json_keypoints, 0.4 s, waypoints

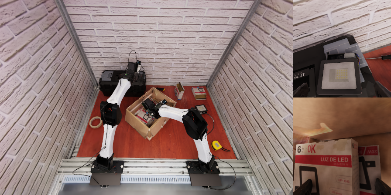R 410 -9 73, 64 -12 -76, -62 -66 -42, 87. L 616 142 258, 81 -12 -57, -27 -95 -17, 92. Camera -128 71 893, 63 -1 -78, 0 -100 2
{"right": {"points": [332.6, 5.9, 163.8, 443.0, 26.4, 95.6, 376.7, -44.1, 50.6]}, "left": {"points": [518.5, 157.1, 326.6, 601.2, 89.0, 248.8, 631.0, 195.3, 268.2]}}

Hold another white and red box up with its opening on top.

{"right": {"points": [325.5, -0.2, 174.9, 435.1, 20.8, 105.7, 368.5, -49.3, 60.9]}, "left": {"points": [518.5, 157.1, 326.6, 601.0, 88.6, 248.7, 631.2, 195.7, 268.3]}}
